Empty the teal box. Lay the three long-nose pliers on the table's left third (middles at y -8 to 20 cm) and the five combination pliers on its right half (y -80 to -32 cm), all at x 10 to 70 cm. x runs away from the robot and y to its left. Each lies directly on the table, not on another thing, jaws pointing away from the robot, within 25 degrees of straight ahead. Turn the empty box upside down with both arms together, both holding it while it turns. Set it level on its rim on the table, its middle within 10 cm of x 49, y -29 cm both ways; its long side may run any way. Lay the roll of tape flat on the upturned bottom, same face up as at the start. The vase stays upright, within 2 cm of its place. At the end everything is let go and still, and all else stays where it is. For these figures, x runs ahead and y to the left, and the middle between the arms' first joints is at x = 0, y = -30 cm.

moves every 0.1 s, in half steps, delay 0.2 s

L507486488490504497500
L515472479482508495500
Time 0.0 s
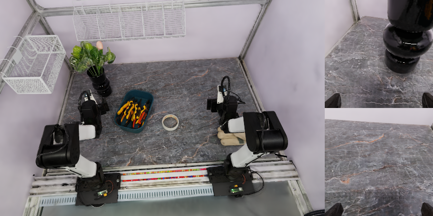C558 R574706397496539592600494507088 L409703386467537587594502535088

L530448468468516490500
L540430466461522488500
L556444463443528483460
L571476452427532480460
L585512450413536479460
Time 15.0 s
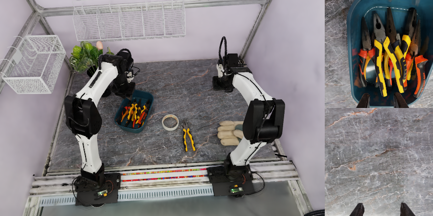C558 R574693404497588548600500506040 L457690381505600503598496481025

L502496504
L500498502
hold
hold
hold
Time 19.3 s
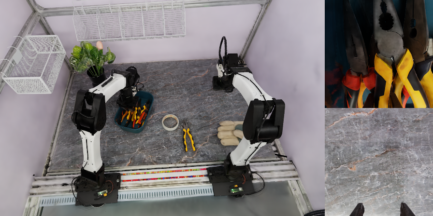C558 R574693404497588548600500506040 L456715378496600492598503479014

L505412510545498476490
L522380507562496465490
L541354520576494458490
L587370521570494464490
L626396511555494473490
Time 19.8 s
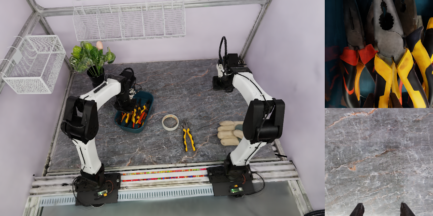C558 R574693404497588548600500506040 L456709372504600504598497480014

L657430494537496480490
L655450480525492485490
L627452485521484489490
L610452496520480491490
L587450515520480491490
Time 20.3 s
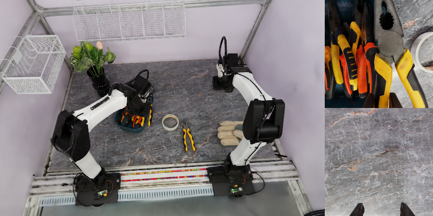C558 R574693404497588548600500506040 L481699363516596522596490474014

L571448524520482491490
L542448532520484491490
L526450535520488491490
L514452539520490491490
L514452539520492491490
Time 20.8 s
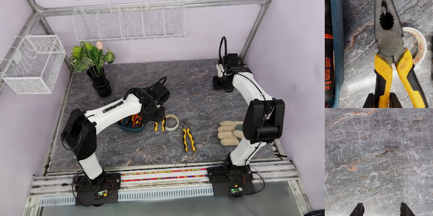C558 R574693404497588548600500506040 L494699358515596523597490479014

L516452539520494491490
L516452539518494491490
L516456535518496491490
L513466525514498493490
L505482514508498496490
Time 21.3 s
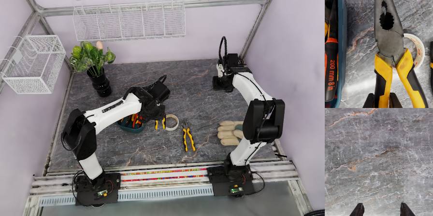C558 R574693404497588548600500506040 L495696360514595527598490482014

L502488506
L504490504
L504492502
L502494500
L502496500
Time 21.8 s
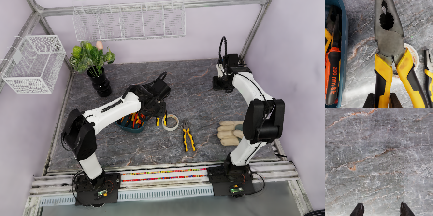C558 R574693404497588548600500506040 L496694363515594531598490482014

L502496500
L502496500
L502496500
L500496500
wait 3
L523498489
L545500480
L586504466498498498490
L611518454496496500490
L627540447492492504490
L629556441489488509490
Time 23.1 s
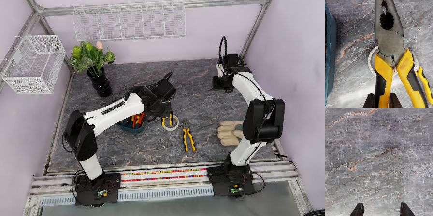C558 R574693404497588548600500506040 L502690361520592534597486481014

L629560441489484511490
L627556443491482512490
L613578446491482516490
L599602449489484523490
L556642463486486533490
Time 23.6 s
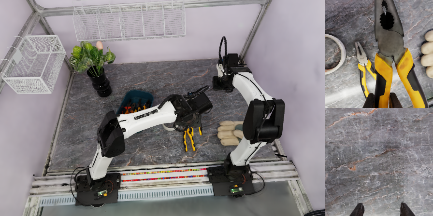C558 R574693404497588548600500506040 L538692348525591533596480482014

L517670477486488541490
L479666485488490543490
L468642494490492538490
L468604498495494528490
L476580503499496518490
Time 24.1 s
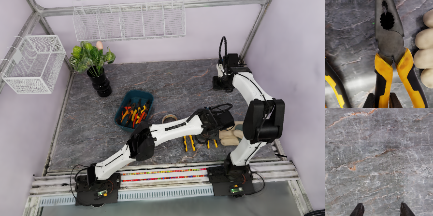C558 R574693404497588548600500506040 L554712341514595527599489487014

L478560503501498516490
L476556503501498516490
L472548501499498518514
L470550500499498518511
L468550500499498518509
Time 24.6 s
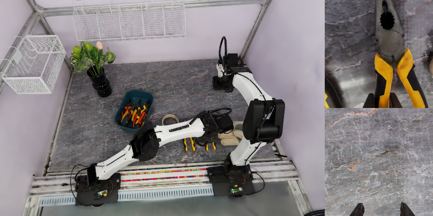C558 R574693404497588548600500506040 L554718341512596527599491489015

L466552496497500520500
L464550492495500520500
L470540492495500518500
L476534493495500514500
L482528495495500512500
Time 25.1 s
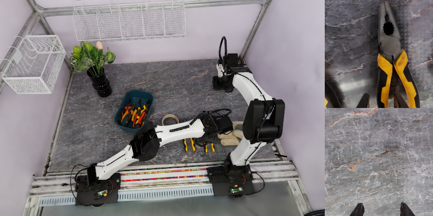C558 R574693404497588548600500506040 L553720342510595528599493489025

L486498495496500508500
L488472493498500508500
L480434497496500504500
L470398502494500498500
L445368517493498486500
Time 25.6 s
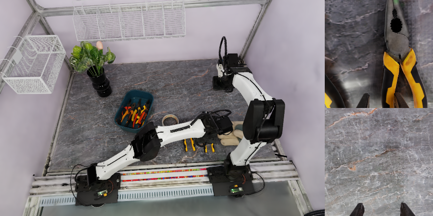C558 R574693404497588548600500506040 L551721341506596527599497489025

L426338534489496471500
L403324549490496457500
L403328561493498446500
L399374563495500448500
L401418561497504452500
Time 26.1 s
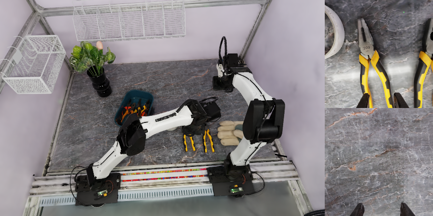C558 R574693404497588548600500506040 L533705346505598520600496496025

L401450559496508456500
L399458559498512458500
L399450563500512456500
L400442565504514454500
L399442563506514454500
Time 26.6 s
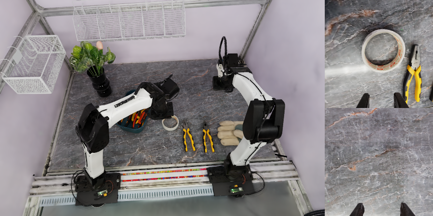C558 R574693404497588548600500506040 L502698360520597512598479506025

L395446561508516456500
L393448558508516458500
L393450556508518460500
L401452547508518462500
L413454546508518464500
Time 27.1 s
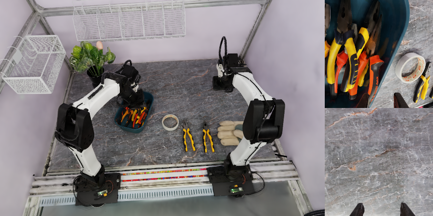C558 R574693404497588548600500506040 L472696374536593510592463513025

L440460539508520470500
L458464530507518472500
L489464515509518478500
L512464507511516483500
L522462503513512485500
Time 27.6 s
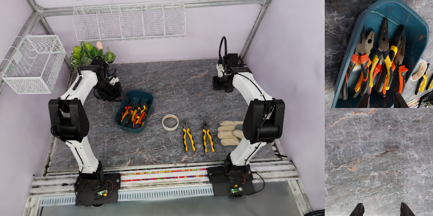C558 R574693404497588548600500506040 L451694383548588508586452514025

L524464507513510487500
L522464509513508489500
L522466509513508489500
L518470509513506491500
L514476507508504492500
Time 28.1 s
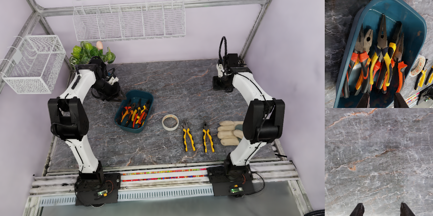C558 R574693404497588548600500506040 L451693382551586506585449511025

L508482504506502496500
L504484504506500498500
L500490502
L498494500
L498494500
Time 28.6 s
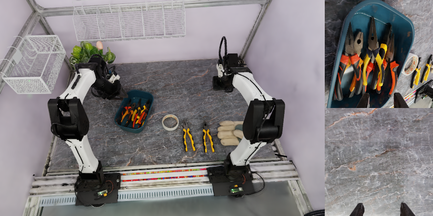C558 R574693404497588548600500506040 L453691383555584507583445507025

L498496500
hold
hold
L498506498
L498506498
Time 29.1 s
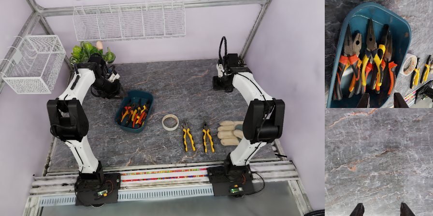C558 R574693404497588548600500506040 L453689384555583509583445506025

L498506498
L498506498
L498506498
L511522489492498500509
L523538479488496499510
L542560464480494499506
L554570457478492499500
L554568469484492499500
L547562484490492499500
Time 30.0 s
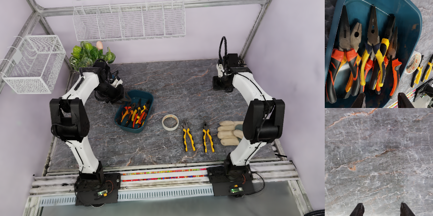C558 R574693404497588548600500506040 L457697378555584502583445511034

L538550504498492500500
L533546514502494500500
L527544515
L523544513
L521546511
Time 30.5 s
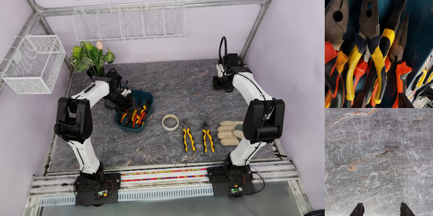C558 R574693404497588548600500506040 L466707374555583498582446516034

L524548507496496502500
L516542505494496504500
L508534502494496504500
L500528504494498504500
L496526502494498504500
